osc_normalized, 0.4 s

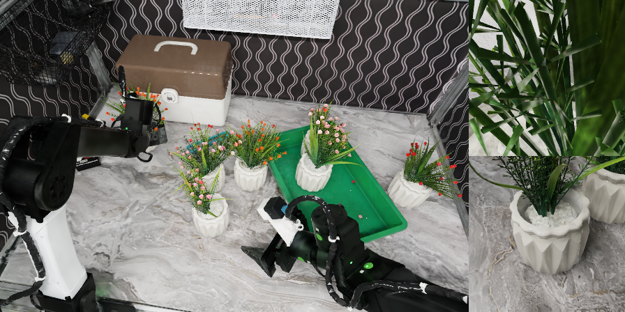R 200 -38 113, 37 81 -45, 90 -43 -4, 100. L 484 338 60, 68 35 -64, 42 -91 -4, 92. Camera -75 -21 720, 61 9 -79, 14 -99 0

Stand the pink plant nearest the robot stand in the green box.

[0.001, -0.005, -0.002, 0.003, -0.005, 0.008, -1.00, -0.033, 0.013, 0.042, 0.000, 0.019, 0.007, -0.01]
